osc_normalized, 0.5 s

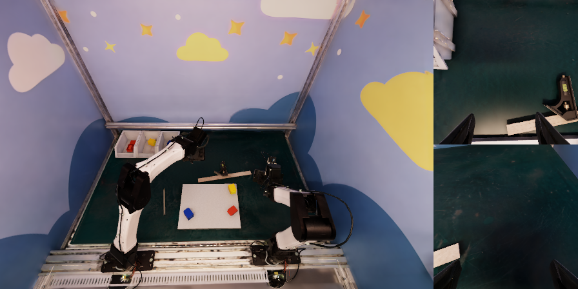R 368 -337 60, 77 -16 -62, -22 -97 -2, 97. L 440 43 135, 49 -5 -87, -1 -100 5, 67. Camera -156 -26 891, 67 -5 -74, -4 -100 3

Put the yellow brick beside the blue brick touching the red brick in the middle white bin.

[0.000, 0.000, 0.000, 0.000, 0.000, 0.000, -0.99, -0.277, -0.358, -0.049, -0.025, -0.003, 0.042, -0.41]
